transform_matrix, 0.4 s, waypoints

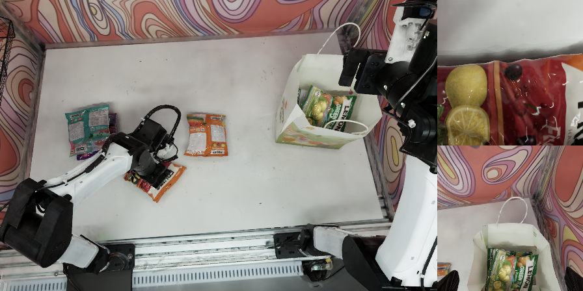R 326 -350 445, 80 -13 -58, -17 -99 0, 93. L 240 154 22, -1 1 -100, -62 -78 0, 79. Camera 31 -43 890, 31 -2 -95, -7 -100 0
right matrix: 0.575 -0.165 0.801 0.326 -0.098 -0.986 -0.133 -0.350 0.812 -0.002 -0.583 0.445; gripper: 0.093
left matrix: 0.785 -0.620 -0.012 0.240 -0.620 -0.785 0.011 0.154 -0.017 -0.001 -1.000 0.022; gripper: 0.079

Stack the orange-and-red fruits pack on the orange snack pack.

right matrix: 0.575 -0.166 0.801 0.327 -0.098 -0.986 -0.133 -0.350 0.812 -0.002 -0.584 0.445; gripper: 0.094
left matrix: 0.785 -0.620 -0.006 0.242 -0.620 -0.785 0.007 0.153 -0.009 -0.002 -1.000 0.025; gripper: 0.073
